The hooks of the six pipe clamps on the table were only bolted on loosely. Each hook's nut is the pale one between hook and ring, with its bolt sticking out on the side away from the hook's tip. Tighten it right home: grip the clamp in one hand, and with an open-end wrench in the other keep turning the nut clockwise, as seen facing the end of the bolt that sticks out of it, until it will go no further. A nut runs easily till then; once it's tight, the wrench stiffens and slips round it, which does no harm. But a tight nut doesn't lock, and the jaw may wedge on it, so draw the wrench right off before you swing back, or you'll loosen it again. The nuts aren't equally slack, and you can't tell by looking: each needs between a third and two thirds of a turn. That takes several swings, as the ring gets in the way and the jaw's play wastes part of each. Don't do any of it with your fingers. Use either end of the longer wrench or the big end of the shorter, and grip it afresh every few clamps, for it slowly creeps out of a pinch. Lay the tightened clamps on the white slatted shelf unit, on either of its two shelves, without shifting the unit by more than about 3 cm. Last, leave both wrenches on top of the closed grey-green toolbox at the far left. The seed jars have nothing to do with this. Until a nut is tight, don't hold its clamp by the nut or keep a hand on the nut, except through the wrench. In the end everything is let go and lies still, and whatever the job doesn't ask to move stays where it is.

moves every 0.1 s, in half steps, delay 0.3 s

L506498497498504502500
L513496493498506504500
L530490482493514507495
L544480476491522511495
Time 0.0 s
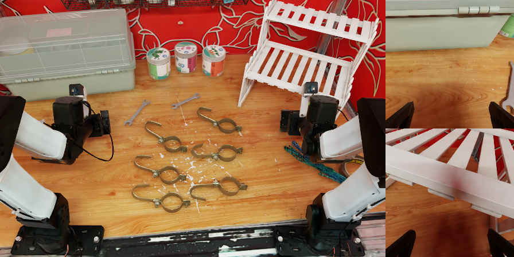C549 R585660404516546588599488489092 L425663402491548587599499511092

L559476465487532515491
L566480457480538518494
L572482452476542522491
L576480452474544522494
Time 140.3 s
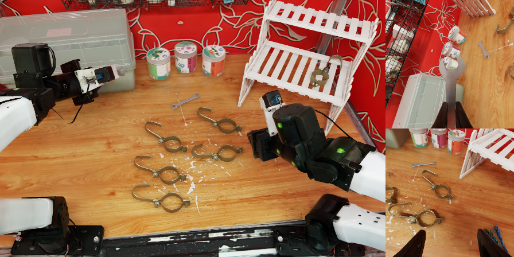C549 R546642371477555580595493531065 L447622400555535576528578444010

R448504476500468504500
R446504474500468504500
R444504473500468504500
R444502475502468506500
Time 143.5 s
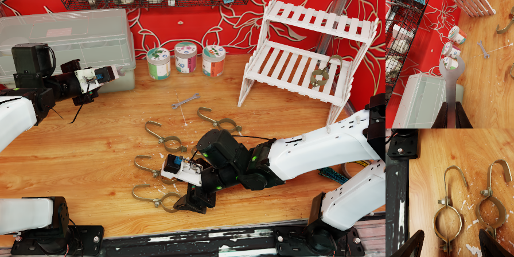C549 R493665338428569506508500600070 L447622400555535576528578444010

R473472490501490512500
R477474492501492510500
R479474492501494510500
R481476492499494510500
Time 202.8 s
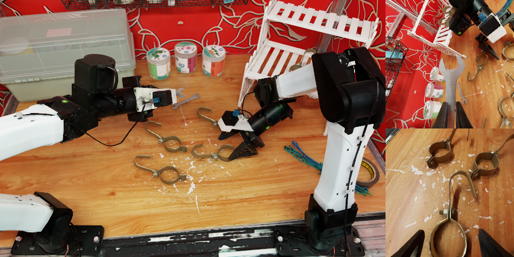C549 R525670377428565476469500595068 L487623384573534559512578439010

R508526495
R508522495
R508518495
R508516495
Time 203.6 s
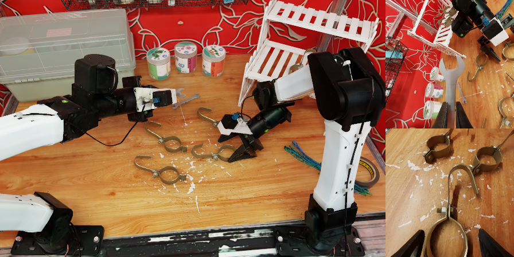C549 R525673377428565476469499595068 L487623384573534559512578439010

R504508496
R504504500
R504502502
R502502502
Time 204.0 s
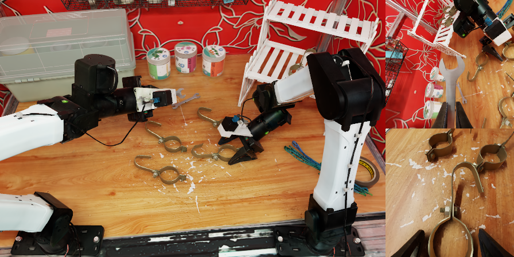C549 R526675376428565476468500595068 L487623384573534559512578439010

hold
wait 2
R502502500498500500460
R502502500498500500460
R502502500500500500460
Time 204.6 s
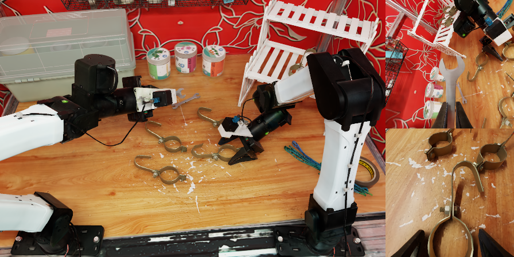C549 R526675376428565476468500595068 L487623384573534559512578439010

R502500500500500498460
R502500500500500498460
R502500500500500500460
R502494500
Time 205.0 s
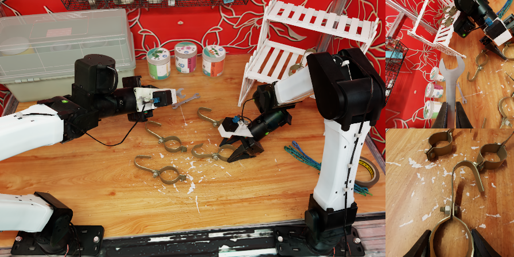C549 R526675376428565476468500595050 L487623384573534559512578439010

R502488500
R500468500498502498490
R500448500496504496490
R500420502495512494490
R498396504495520492490
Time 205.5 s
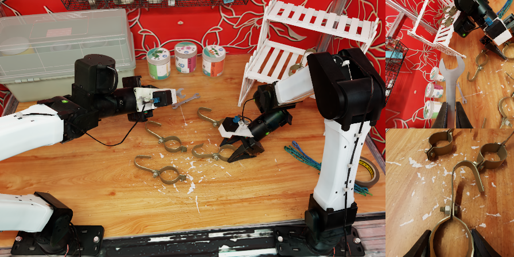C549 R526675376428565476468500595050 L487623384573534559512578439010

R498382504489530489490
R498382500483538485490
R498394496477542482490
R499402492476544480490
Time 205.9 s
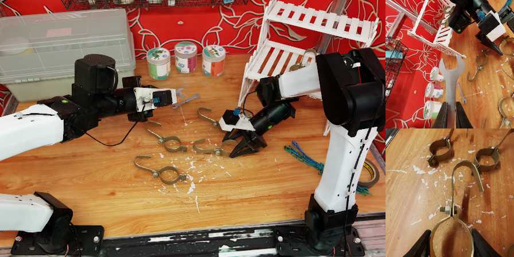C549 R527667376430567478474504596050 L487623384573534559512578439010

R497414492476544480490
R499422492476546480490
R498428494478546480490
R500430494478548480490
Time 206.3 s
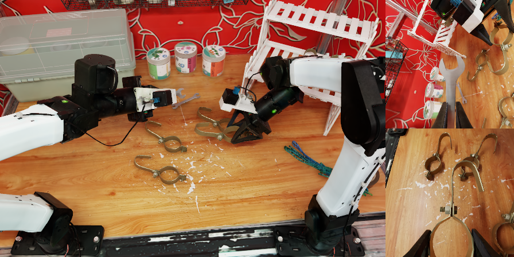C549 R528653377433573485494514599050 L487623384573534559512578439010

R498430496480548480490
R500428496482548480490
R500428496482548480490 L508506499498500500490
R500428496484548481490 L518512495496500498490
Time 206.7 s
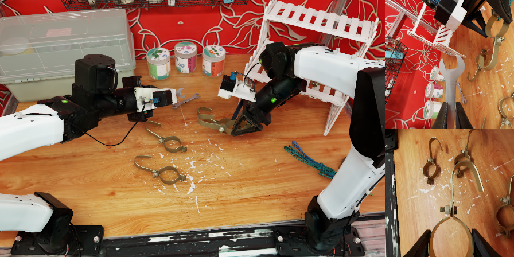C549 R529645376439579489517526595050 L487623384573534559512578439010

R500428496484548481490 L541528489494500496490
R502430494486546481490 L560546483490500495490
R502442494491536487490 L547546488490498497490
R502448494491534487490 L546542498488494495490
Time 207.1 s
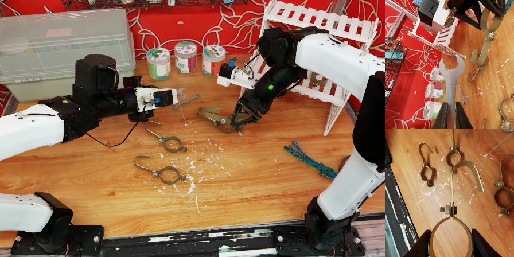C549 R529639376446584492538533586050 L487622384573534559513578439010

R501452492491532489490 L546530504491492491490
R498450496495528490490 L548530504491494491490
R496454498495526492490 L546528504491494491490
R496462498495524492490 L537518511493492491490
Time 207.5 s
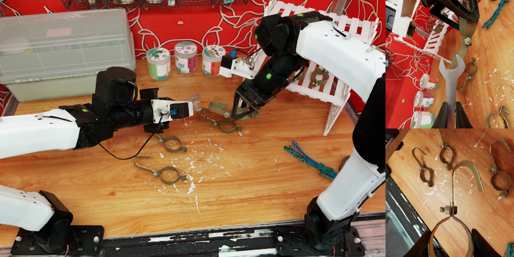C549 R530632375454588494557535574050 L496629380576536554511575435010

R496468500495520494490 L533514515495492492490
R496472500498516496490 L527506516497494492490
R494476502500512498490 L525496516497494490490
R492476501504508498490 L523490518499494490490
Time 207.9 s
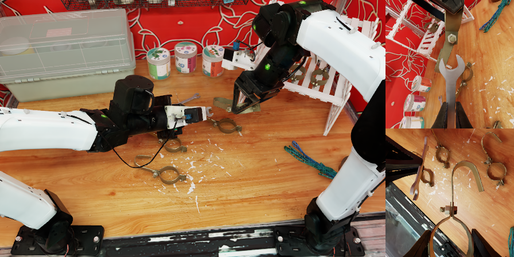C549 R531626375459591494569535563050 L504635380575538554514571431010

R490476503504506500490 L525488516499496492490
R490476505506506500490 L525488518499496492490
R492478505506504502490 L521486516499496492490
R490480505508502503490 L521488514498496494490
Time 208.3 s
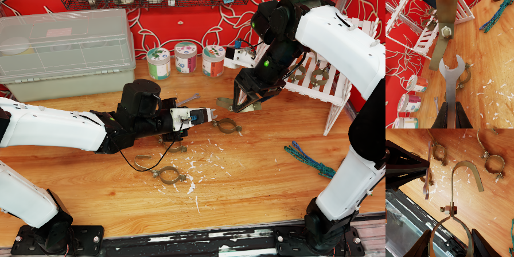C549 R532625374462592493574535557050 L506638381575538554516569429010

R490480505508500503490 L521490512498498494490
R490480505510500505490 L519490512
R487480507510500505490 L513492511
R490484505510500505490 L509490509
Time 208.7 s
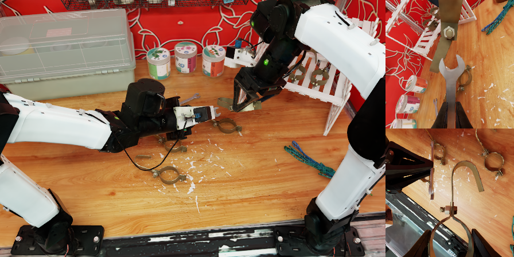C549 R532625374463593493576535555050 L509638382575538555518568429010

R492484505508500505490 L509488509
R496488506508500503490 L509488507
R498490504506500502490 L509490507
R500492500 L507490507
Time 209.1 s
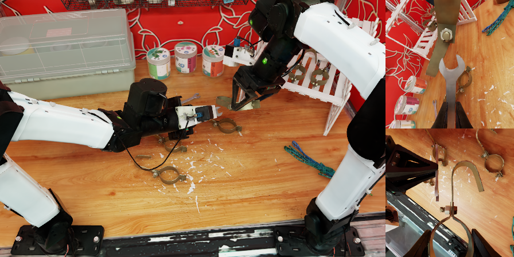C549 R531624374463593494576534556050 L509638383575537555519567428010

R500494498 L506496504
hold
hold
hold
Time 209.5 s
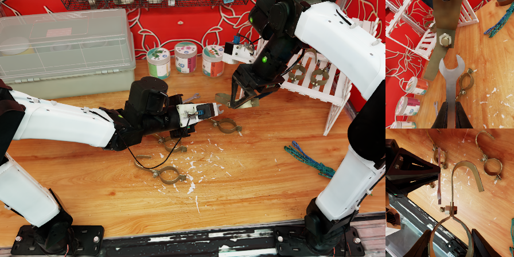C549 R530623375462592496575534556050 L510637384575536555520567429010

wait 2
L500496504506502502490
L501492508511504507490
L505486516523510514490
L506482521530514521490
L507484519532516523490
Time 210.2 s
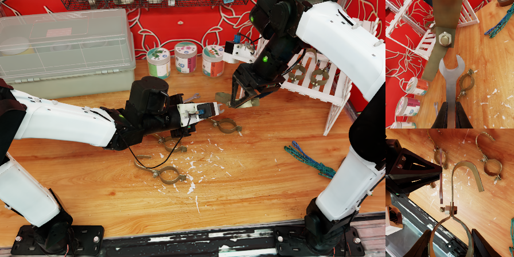C549 R530622375462592496575534557050 L511637384575536555520567429010

L503490514530516525490
L499500510520514520490
L497504508513510515490
L496508504507506511490
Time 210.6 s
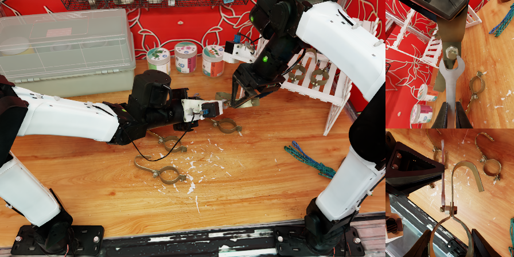C549 R530622375462592497575533557050 L513633386576533556513577437010

L496510504503504508490
L494512503502502506490
L494512502
L494512502
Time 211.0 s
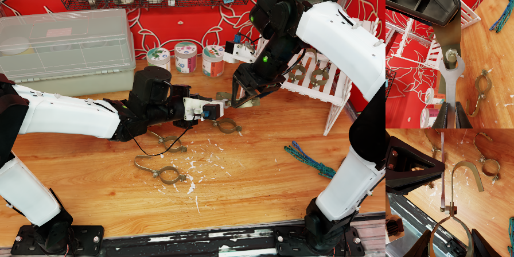C549 R531622375463593497576532557050 L514631387577532555505583444010

L494512502
L496512500
L496510500
L498510500
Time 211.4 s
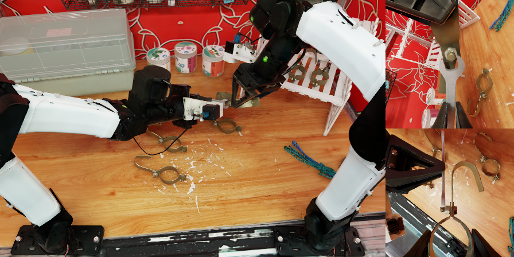C549 R531622375462593497576532557050 L513631388577532555504584445010

L498510500
L498508500
L498508500
L498508500
L498506500
L498506500
L498506500
L498506500
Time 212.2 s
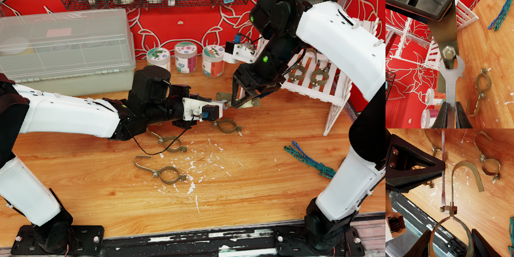C549 R531622375463593497576533557050 L513632387578533554503583445010

R502502502
R504502502 L500496498
R504502502 L500496498
R504502502 L500496498
R504502502 L500496498
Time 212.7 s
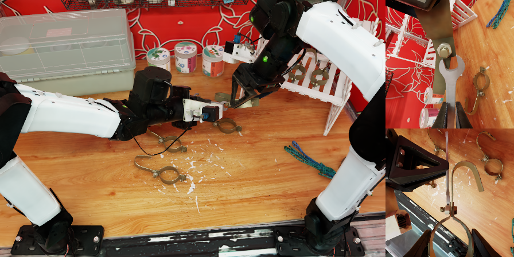C549 R530622374461592496575534556050 L513633388577534554502583444010

R504502502 L500496498
R504502502 L500496498
R504502502 L500492496
R502502502 L502488494502502500490
R502502502 L504486494
R504502502 L505484492
R502502502 L504482494498500496490
R502502502 L504478496495498492490
R502502502 L504474498491496487490
L506472498489496485490
L506472498501500492490
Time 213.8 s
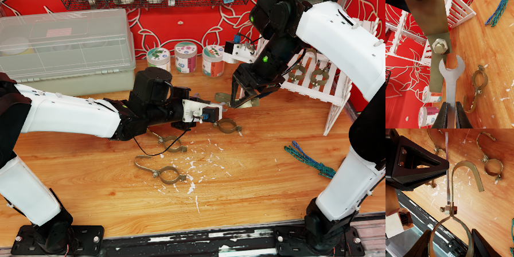C549 R530622375461592496575534557050 L512635388576536554502582443010

L508470497512506501490
L506472497522510506490
L506472498527512510490
L506470498516506501490
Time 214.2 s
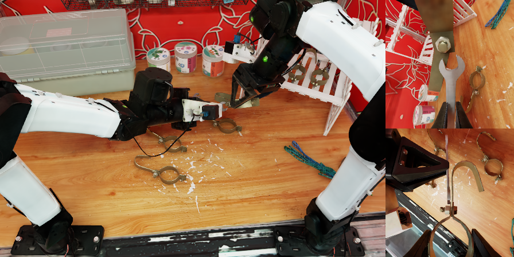C549 R530622375461592496575534557050 L512635387576537554504579439010

L508468497503502492490
L508468497493496485490
L508468499488494481490
L508468497497498488490
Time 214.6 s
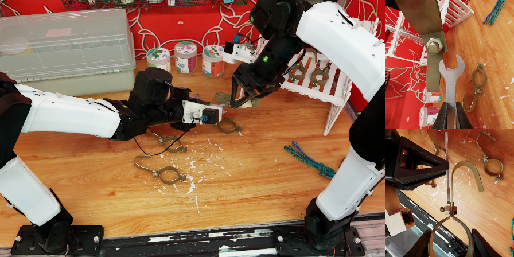C549 R530622375461592496575534557050 L512635387576537554499583444010

L510466495508504497490
L510466497512504499490
L510466495510504499490
L510466497508504497490
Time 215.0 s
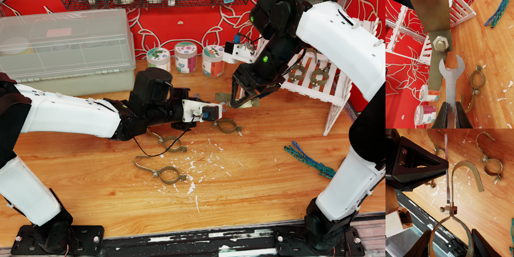C549 R530622375461592496575534557050 L512635388575537554503580440010

L510464497508504495490
L510464499508504495490
L510462499508504495490
L510464499508504495490
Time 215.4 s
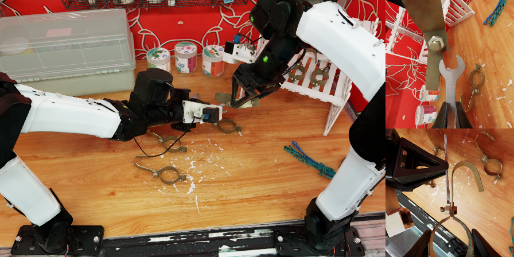C549 R530622375462592496575534557050 L512636387575538554502581441010

L508468499506502495490
L504482498
L504492498
L502492500
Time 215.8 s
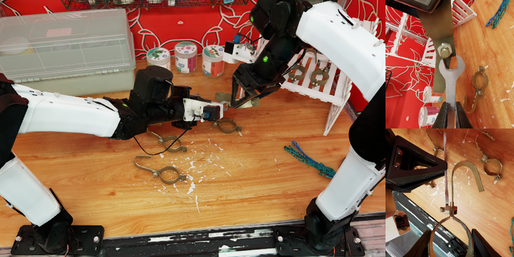C549 R530622375462592496575534557050 L513633387576536555502582443010

L502496500
hold
hold
L502500498495498494490
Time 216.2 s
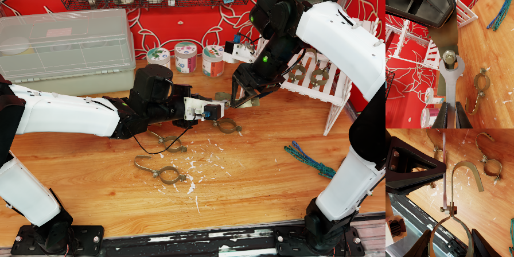C549 R530622375462592497575533557050 L514631387576535554502583444010

L504500494487494489490
L507500493483492487490
L509500491481490484490
L504498496489494491490
L502496500498498496490
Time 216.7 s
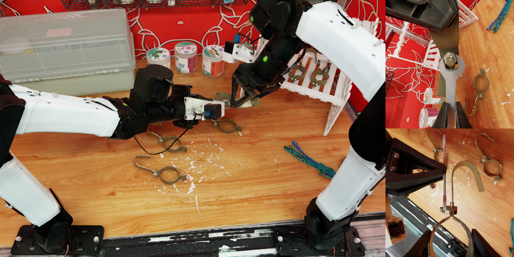C549 R530622375461592497575533557050 L514631386577535554504581442010

L502490504510504503490
L501488508517506509490
L501482510529512516490
L501478512538516523490
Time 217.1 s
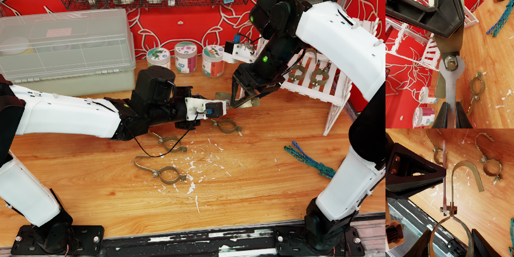C549 R530622375462592497575533557050 L515632385576535554508578438010

L503474510544518528490
L503472510546520530490
L505472508546522530490
L505472506548522532490
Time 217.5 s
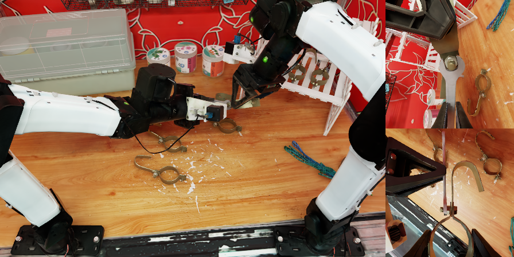C549 R530622375462592496575533557050 L515630386576535554498585448010

L506470504548522532490
L506472502548524532490
L508472501548524532490
L508472501548524532490
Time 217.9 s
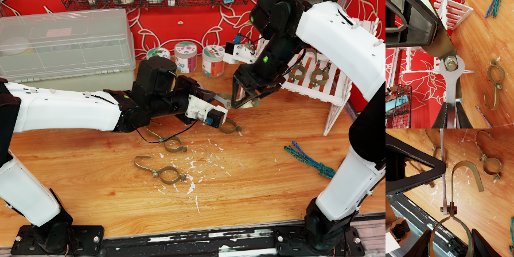C549 R531622375462593496576533556050 L515627388576535555480593468010

L508474499548522532490
L510474495546522532490
L506480497538518527490
L504484498530514523490
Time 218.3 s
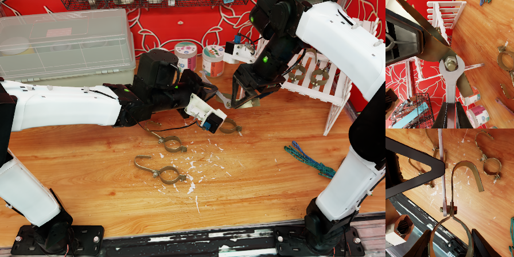C549 R530622375462592496576533556050 L516623389576534555464593492010

L498494502511508509490
R502500496 L494502505498502500490
R502502496 L489506509490498495490
R502500496 L489506511489498493490
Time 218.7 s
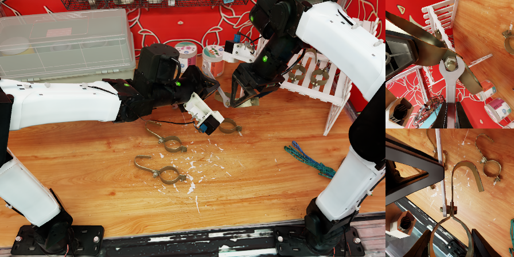C549 R530622375461592497575533557050 L517620389576534555453588511010

R502502496 L485504517491498493490
R504502496 L482504523492498495490
R504502498 L480502524494498498490
R506502497 L480502526
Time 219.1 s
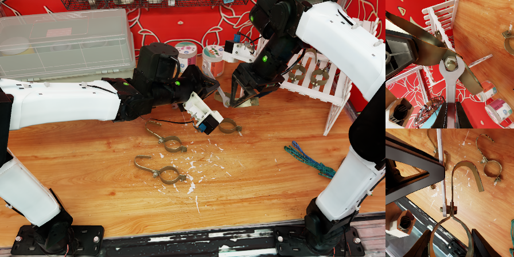C549 R530622375461592497575534557050 L517620390577534554454588510010

R508504495 L482502525
R508504495 L482502521498494500490
R508504495 L480506520494490496490
R508504495 L478510518489488493490
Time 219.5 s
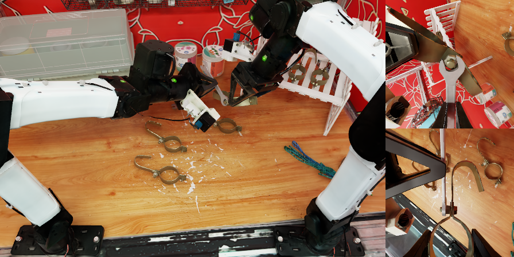C549 R529622376459591498574535557050 L516620391579534551456589509010

L479518514477484486490
R493496509 L482530505470484479490
R491496511506500504490 L482542499460482475490
R491496511506500504490 L480554494454480474490
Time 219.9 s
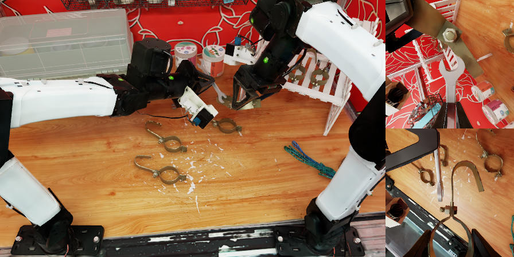C549 R531623374463593494576533556050 L514619393578533553458590505010

R491496509506500504490 L483554493450480472490
R493496507 L485550491450478470490
R496496504 L487548489450478468490
R496496502 L489548487450478468490
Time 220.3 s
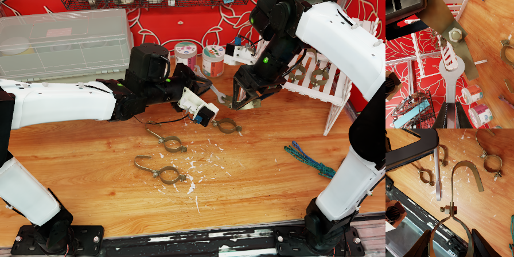C549 R531623374463593495576533556050 L513622392578533553469594488010

L493546485448478468490
L493542485450478468490
L495536488462482477490
L497536486466484479490
